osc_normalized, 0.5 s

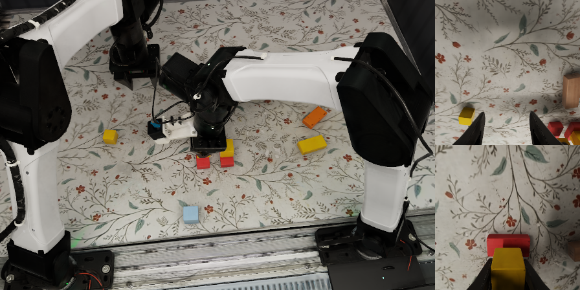R 227 9 54, -1 17 -99, 100 0 -1, 30. L 383 132 90, -1 0 -100, -1 -100 0, 51. Camera -114 11 708, 46 -5 -88, -10 -100 0

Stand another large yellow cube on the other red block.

[0.003, 0.000, 0.000, 0.000, 0.000, 0.000, 0.51, 0.000, 0.000, 0.000, 0.000, 0.000, 0.000, -0.04]
